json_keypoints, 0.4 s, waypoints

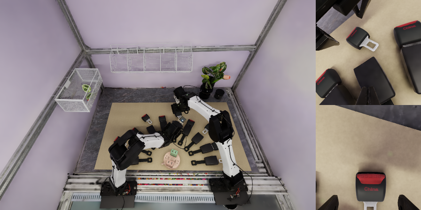R 484 -78 66, 34 10 -94, 23 -97 -2, 76. L 351 -37 68, 74 -30 -60, -58 -74 -34, 0. Camera -111 69 912, 61 0 -79, -3 -100 -2
{"right": {"points": [443.4, -89.9, 178.4, 473.0, -31.1, 67.1, 495.3, -124.4, 65.1]}, "left": {"points": [261.9, -0.9, 139.8, 345.2, -44.4, 64.5, 356.8, -29.6, 71.4]}}

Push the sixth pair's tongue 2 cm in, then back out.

{"right": {"points": [452.5, -89.8, 146.0, 475.9, -34.2, 31.7, 497.7, -128.0, 31.0]}, "left": {"points": [266.7, -4.3, 123.2, 348.2, -47.1, 45.5, 360.0, -32.5, 52.4]}}
